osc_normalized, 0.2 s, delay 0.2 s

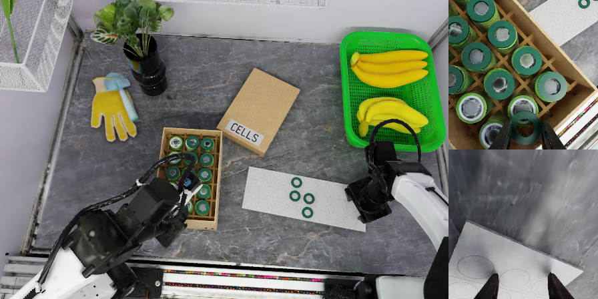R 217 -297 18, -10 0 -100, -91 -41 8, 49. L 158 157 172, 36 -32 -88, -68 -74 0, 30. Camera 43 53 901, 34 2 -94, 6 -100 0

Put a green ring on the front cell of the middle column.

[0.000, 0.000, 0.000, 0.000, 0.000, 0.000, -0.09, 0.000, -0.001, 0.002, 0.000, -0.001, -0.001, 0.44]
